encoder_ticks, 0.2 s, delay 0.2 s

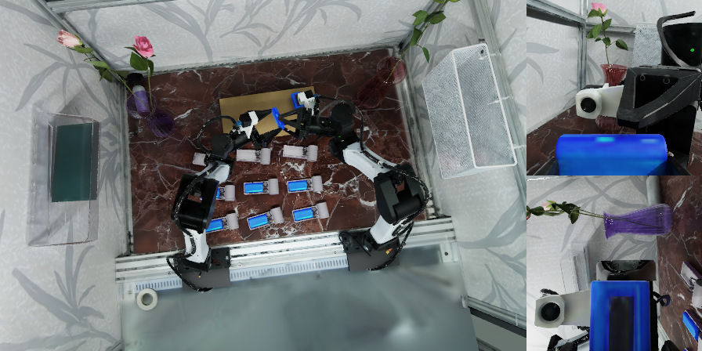R joints 18 111 62 43 -58 89, 417 -23 209, 24 97 -7, -10 -5 -99, 55. L joints -21 122 59 77 49 -17, 424 4 206, 32 -94 16, -95 -30 11, 68. Camera 108 72 1103, 16 -2 -99, -11 -99 0
2250,3315,2750,2537,1386,3057,55,1811,3439,2720,2927,2605,1856,68

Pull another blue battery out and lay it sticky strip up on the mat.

2251,3325,2767,2520,1390,3052,15,1811,3438,2720,2928,2604,1856,55
